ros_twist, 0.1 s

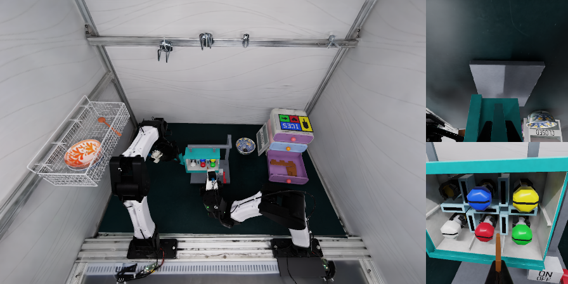R 283 73 135, 98 16 -11, 15 -99 -5, 3. L 363 226 145, -2 -42 -91, 100 0 -2, 10. Camera -125 64 865, 64 -2 -76, -1 -100 1

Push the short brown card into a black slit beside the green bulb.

right_twist: {linear: {x: 0.000, y: 0.000, z: -0.007}, angular: {x: -0.02, y: -0.04, z: 0.03}}
right_gripper: {position: 0.000}
left_twist: {linear: {x: 0.000, y: 0.000, z: 0.000}, angular: {x: 0.00, y: 0.00, z: 0.00}}
left_gripper: {position: 0.000}
